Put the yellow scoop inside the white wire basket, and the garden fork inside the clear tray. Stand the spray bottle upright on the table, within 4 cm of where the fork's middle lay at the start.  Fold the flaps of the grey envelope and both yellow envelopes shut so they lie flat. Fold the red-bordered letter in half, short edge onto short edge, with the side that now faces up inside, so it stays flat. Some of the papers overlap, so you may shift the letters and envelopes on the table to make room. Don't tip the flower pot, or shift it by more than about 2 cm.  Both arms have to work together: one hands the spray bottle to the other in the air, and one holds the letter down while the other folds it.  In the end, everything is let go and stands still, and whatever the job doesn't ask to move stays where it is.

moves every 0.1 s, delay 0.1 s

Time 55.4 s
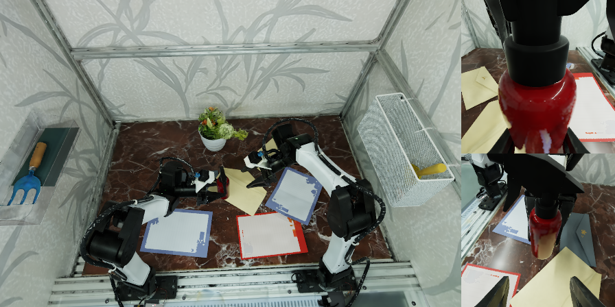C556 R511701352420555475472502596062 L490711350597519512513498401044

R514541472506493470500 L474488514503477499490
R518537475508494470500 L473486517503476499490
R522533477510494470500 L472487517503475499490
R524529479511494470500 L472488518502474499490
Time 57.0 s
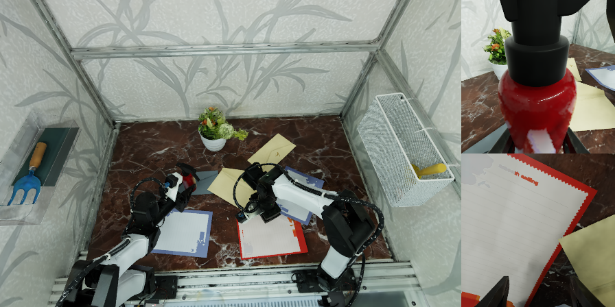C556 R529736336498600496452503588062 L459707356553518583584502446044

R509520506504499497500 L462497510500473498490
R509513504503499497500 L462497508500473498490
R516506506502499497500 L462498507500473498490
R524505508501499497500 L462499506500473498490
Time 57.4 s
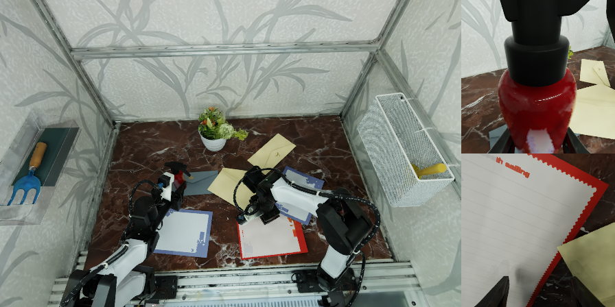C556 R529740337498600499452500588062 L451707358536518592593502463044

R536505512500499496500 L462499505500473498490
R542504513500498496500 L461499505501472497490
R544503513500497496500 L460498503501472497490
R544502512500496497500 L459498502502472497490
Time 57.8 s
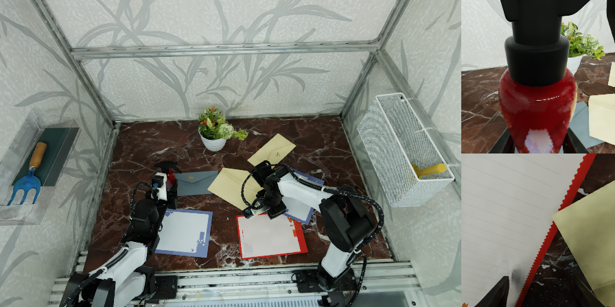C556 R538741344498600499456500590062 L441709359512520597599502488044

R543501512501495497500 L459498502502472498490
R543501512501494497500 L459499501503473498490
R542500512501494497500 L460499500503473498490
R542500511500494497500 L459497499504473497490
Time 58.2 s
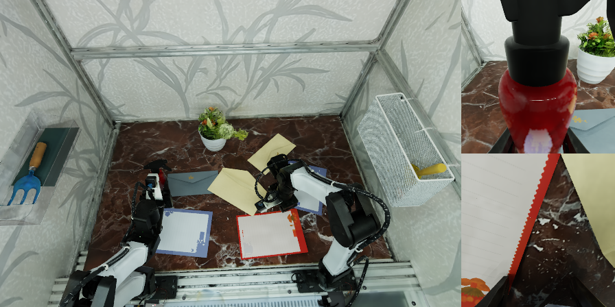C556 R549741349498600500456499590062 L432711359492522597600503508044

R533500508500494497500 L459495498505472497490
R525500505500494497500 L458495498506472497490
R511488500499494497500 L458496497506472498490
R503477497499496497500 L458495496507472498490
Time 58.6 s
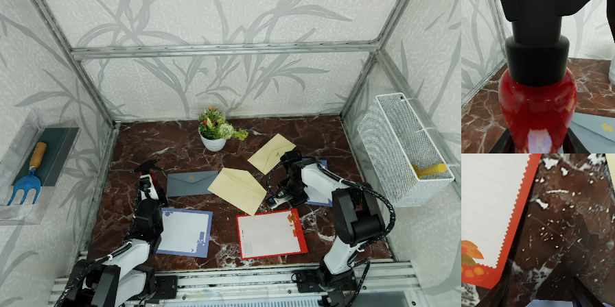C556 R557741353498600500455499589062 L423714358471523593596504529044

R499466493499497497500 L456494496507472498490
R498460488498498497500 L455493495508472498490
R493458489498503498500 L456492495508472498490
R489459493498509500500 L458491496509473498490
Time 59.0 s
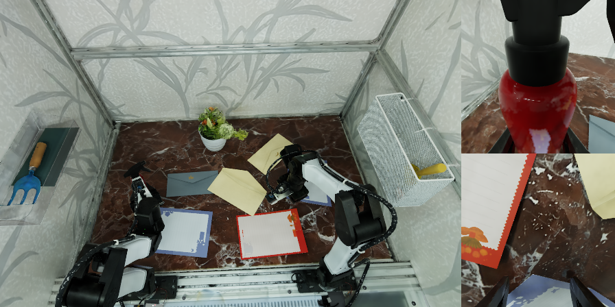C556 R555733355497600502453497588062 L412718356451524584587506549044

R485470500498516502500 L459490497510473498490
R483481504497522505500 L459491497510473499490
R480490508495525507500 L459493495509473499490
R478497511494527508500 L460493495509473499490
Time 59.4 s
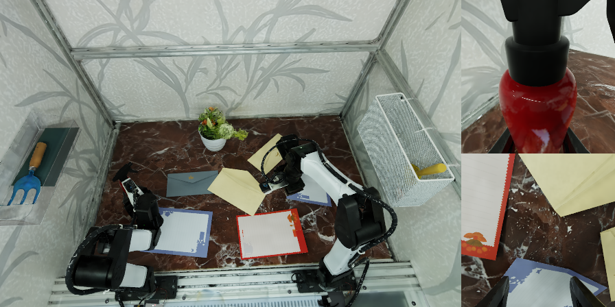C556 R549722359493600505466493594062 L402721354434523571574506567044

R476499512494528509500 L460493494509473500490
R475498513494528509500 L461496493508473500490
R474496514494528510500 L462499492507473500490
R473496516494528510500 L463501491507474500490
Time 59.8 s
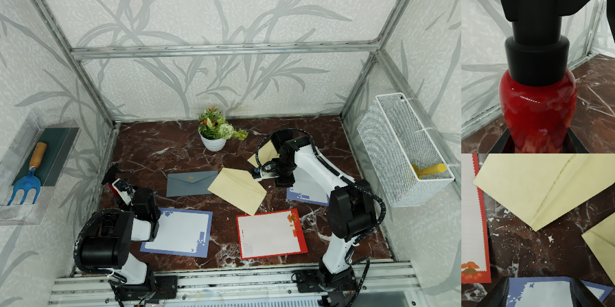C556 R541722364486599504491495599062 L391723353419521555557505582044

R473497515493528511500 L467507492507477501490
R473497515493528511500 L471513491506479501490
R472497515493527511500 L480518493506484501490
R473497515493526511500 L488515495507489501490
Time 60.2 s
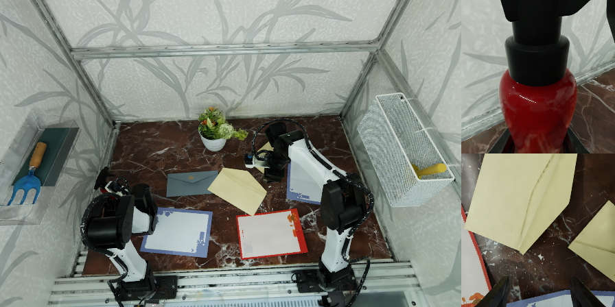C556 R533721370477597504518501598062 L383729352411521540542506591044

R479498511494520509500 L492508496508492501490
R482498509494517508500 L494501497508493501490
R484498508495515507500 L494497497508493501490
R484498508496513506500 L494498497507493501490
